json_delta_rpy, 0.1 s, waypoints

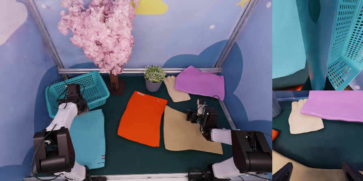R 372 -318 70, 85 -2 -53, -3 -100 -2, 91. L 385 361 124, 52 9 -85, 77 39 51, 13. Camera -125 78 885, 64 -3 -77, -3 -100 2

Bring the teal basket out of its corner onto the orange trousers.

{"right": {"position": {"x": 0.0, "y": 0.0, "z": 0.1}}, "left": {"position": {"x": -45.0, "y": 1.1, "z": 33.4}, "rotation": {"roll": 1.6, "pitch": -3.1, "yaw": -12.2}, "grip": 0.00}}
